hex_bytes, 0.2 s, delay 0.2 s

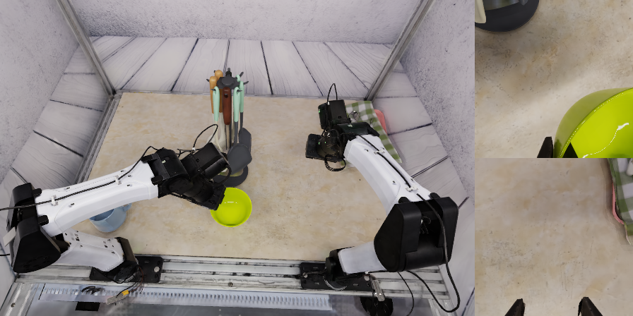R 263 669 475, 4 89 46, 98 4 -17, 40. L -49 670 307, 33 93 16, 87 -23 -44, 5. Camera 825, 1 83 56, 100 -2 0

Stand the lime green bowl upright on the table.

6585FC6D290C8336D98C5800800800800800800FFF
